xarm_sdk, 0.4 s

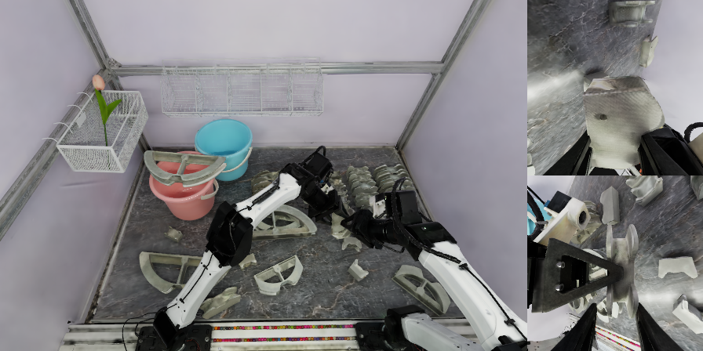R 257 -198 161, 48 47 -74, -29 -71 -64, 46. L 301 -183 131, -30 -70 -64, 2 -68 73, 50. Camera -122 62 864, 64 -1 -77, -1 -100 0
right.set_servo_cartesian([256.8, -198.1, 160.9, -138.9, -11.7, -32.3])
right.set_gripper_position(431)
left.set_servo_cartesian([300.8, -182.9, 131.3, 131.2, 12.4, -12.4])
left.set_gripper_position(462)

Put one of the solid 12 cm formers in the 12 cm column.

right.set_servo_cartesian([254.0, -195.8, 153.0, -139.4, -10.7, -32.1])
right.set_gripper_position(430)
left.set_servo_cartesian([300.9, -182.8, 133.2, 131.3, 11.9, -12.4])
left.set_gripper_position(74)
